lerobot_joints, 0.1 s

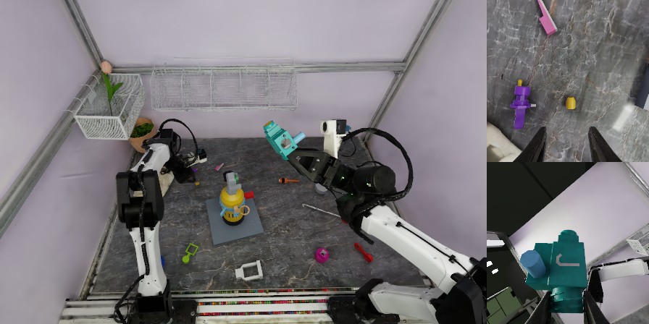R joints 29 71 54 57 -47 72, 232 -42 485, 12 89 44, 79 18 -58, 33. L joints 2 127 105 -55 17 61, 478 270 72, 19 -31 -93, -88 -48 -2, 40. Camera -110 67 878, 63 -2 -77, -2 -100 0
{"right_j1.pos": 29.0, "right_j2.pos": 70.8, "right_j3.pos": 53.9, "right_j4.pos": 57.3, "right_j5.pos": -47.5, "right_j6.pos": 71.6, "right_grip.pos": 36, "left_j1.pos": 1.8, "left_j2.pos": 127.3, "left_j3.pos": 104.6, "left_j4.pos": -55.4, "left_j5.pos": 17.5, "left_j6.pos": 61.3, "left_grip.pos": 44}

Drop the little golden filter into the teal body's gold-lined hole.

{"right_j1.pos": 30.2, "right_j2.pos": 70.3, "right_j3.pos": 55.0, "right_j4.pos": 64.7, "right_j5.pos": -42.3, "right_j6.pos": 79.5, "right_grip.pos": 0, "left_j1.pos": 1.7, "left_j2.pos": 128.4, "left_j3.pos": 104.7, "left_j4.pos": -56.4, "left_j5.pos": 16.9, "left_j6.pos": 61.4, "left_grip.pos": 44}
